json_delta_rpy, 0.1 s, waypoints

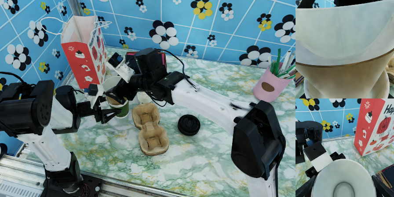R 305 227 212, 15 87 -46, 98 -18 -2, 88. L 295 233 115, 51 -86 -7, -86 -51 2, 79. Camera -107 7 728, 59 14 -80, 23 -97 -1

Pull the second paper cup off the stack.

{"right": {"position": {"x": 1.2, "y": -20.6, "z": 77.6}, "rotation": {"roll": 1.8, "pitch": -0.7, "yaw": -0.2}, "grip": 0.92}, "left": {"position": {"x": 0.1, "y": -0.1, "z": -0.2}, "rotation": {"roll": 0.2, "pitch": -0.5, "yaw": -0.1}, "grip": 0.81}}
